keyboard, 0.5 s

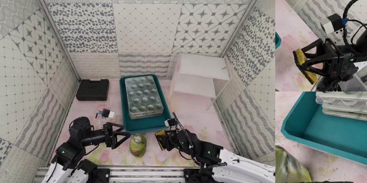R 132 716 287, -62 53 58, 78 32 54, 54. L -58 586 251, 94 19 29, 34 -66 -67, 93. Camera 884, 0 77 64, 100 0 0

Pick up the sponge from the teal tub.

R> a17 r49 s7 i6 q4 j10 x1 L> d1 r20 s6 i5 e1 l4
